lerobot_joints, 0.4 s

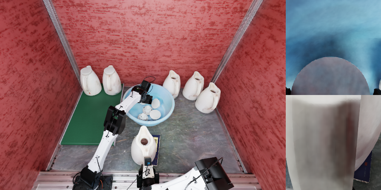R joints 104 111 77 -71 54 109, 56 26 115, 83 5 -56, 7 -100 0, 28. L joints -28 149 137 -48 -7 -13, 552 25 59, 50 -12 -86, -23 -97 0, 89. Camera -125 66 867, 67 -3 -74, -2 -100 3
{"right_j1.pos": 104.4, "right_j2.pos": 110.8, "right_j3.pos": 76.8, "right_j4.pos": -71.1, "right_j5.pos": 54.1, "right_j6.pos": 108.7, "right_grip.pos": 31, "left_j1.pos": -28.2, "left_j2.pos": 148.6, "left_j3.pos": 136.9, "left_j4.pos": -47.9, "left_j5.pos": -7.4, "left_j6.pos": -13.4, "left_grip.pos": 99}

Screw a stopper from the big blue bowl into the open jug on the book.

{"right_j1.pos": 104.2, "right_j2.pos": 112.0, "right_j3.pos": 77.9, "right_j4.pos": -71.8, "right_j5.pos": 53.8, "right_j6.pos": 108.8, "right_grip.pos": 0, "left_j1.pos": -28.0, "left_j2.pos": 149.0, "left_j3.pos": 137.5, "left_j4.pos": -47.8, "left_j5.pos": -7.4, "left_j6.pos": -13.5, "left_grip.pos": 100}
